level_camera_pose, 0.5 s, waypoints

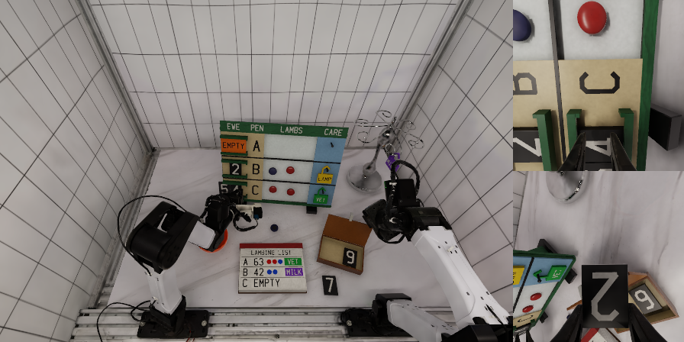R 356 710 400, 0 87 49, 50 43 -76, 43. L -66 788 554, 35 30 89, -2 95 -31, 22. Camera 885, 0 76 65, 100 1 0
R589678350500587549550543424043 L483697388535530589498595469022

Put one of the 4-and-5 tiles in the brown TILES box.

R589677350500587549550542424033 L455698394533530589497595469088
